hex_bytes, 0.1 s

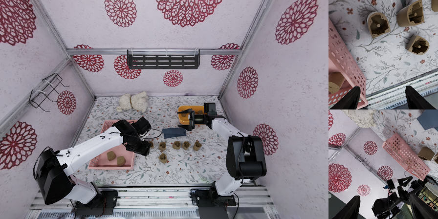R 93 606 428, -95 25 18, 5 70 -71, 72. L -124 670 258, 15 99 0, 94 -15 -32, 66. Camera 799, 0 77 64, 100 0 0

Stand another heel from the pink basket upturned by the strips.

8008008008008008002C67C775F7E682B7FF7733E1
